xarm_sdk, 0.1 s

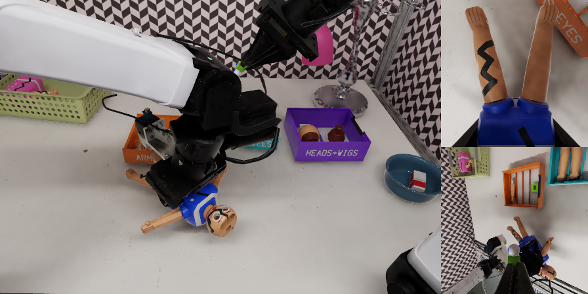R 297 -93 268, 21 62 -76, -7 -76 -64, 5. L 207 18 74, 29 22 -93, 70 -71 5, 60. Camera -157 -24 480, 76 -5 -65, -4 -100 3
right.set_servo_cartesian([297.3, -92.6, 268.5, -139.8, -6.8, -10.6])
right.set_gripper_position(44)
left.set_servo_cartesian([206.6, 17.7, 74.2, 177.1, -21.0, 45.9])
left.set_gripper_position(542)

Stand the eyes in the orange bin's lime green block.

right.set_servo_cartesian([298.6, -92.4, 266.8, -139.9, -6.6, -10.6])
right.set_gripper_position(0)
left.set_servo_cartesian([211.1, 38.9, 47.6, 180.2, -27.5, 44.7])
left.set_gripper_position(169)
